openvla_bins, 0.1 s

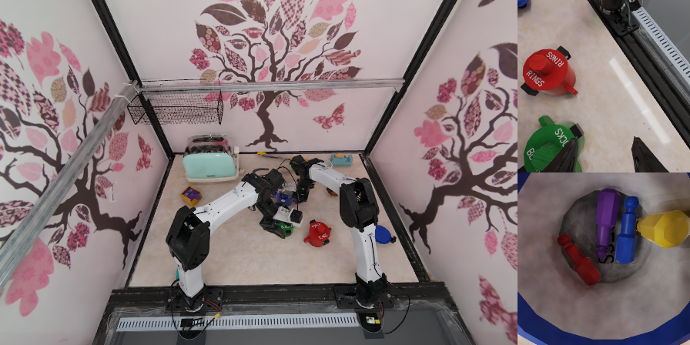R 187 127 996, -7 62 78, 32 -73 61, 34. L 94 206 757, 55 75 37, -50 65 -57, 48. Camera 879, -1 -65 -76

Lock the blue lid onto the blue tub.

128 124 122 127 128 128 91 128 128 128 128 128 128 129
